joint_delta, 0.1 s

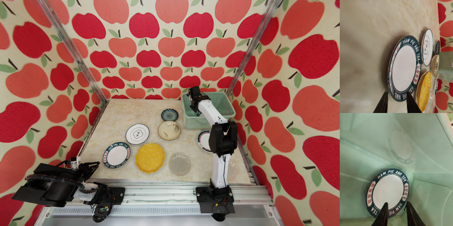R joints 11 120 108 -45 26 -30, 531 -279 159, 56 -35 -75, 35 -73 59, 27. L joints 81 80 31 -65 49 42, 144 385 60, 70 -39 -60, 41 -46 78, 27. Camera -53 -54 793, 63 0 -77, 0 -100 0

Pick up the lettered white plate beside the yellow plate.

R500500500500500500499 L492504486527504489499
